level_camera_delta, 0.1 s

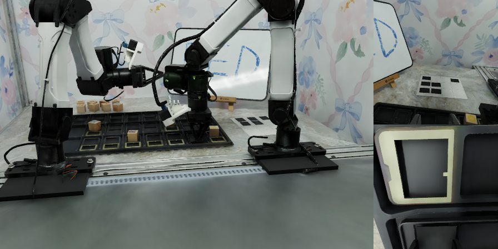R 32 350 914, 0 100 2, -13 -2 99, 30. L -92 184 1043, 98 -5 21, 20 -10 -97, 27. Camera 373, 0 32 95, 100 0 0

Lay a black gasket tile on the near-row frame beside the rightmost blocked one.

R500499496498499500494 L496498499503501499501
